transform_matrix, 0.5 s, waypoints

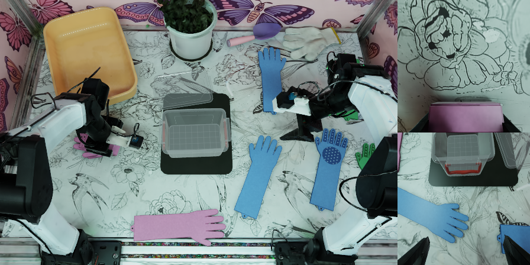R 339 -226 127, -2 64 -76, 100 3 0, 91. L 310 259 14, -2 -9 -100, -97 24 0, 63. Camera 5 5 864, 38 0 -93, 0 -100 1
right matrix: -0.026 0.999 -0.018 0.339 0.764 0.032 0.645 -0.226 0.645 0.003 -0.764 0.127; gripper: 0.091
left matrix: -0.244 -0.970 -0.019 0.310 -0.965 0.245 -0.093 0.259 0.095 -0.004 -0.995 0.014; gripper: 0.063

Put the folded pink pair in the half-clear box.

right matrix: -0.026 0.999 -0.018 0.339 0.763 0.032 0.645 -0.226 0.646 0.003 -0.764 0.127
left matrix: -0.239 -0.971 -0.034 0.310 -0.966 0.241 -0.092 0.262 0.098 0.011 -0.995 0.094; gripper: 0.050
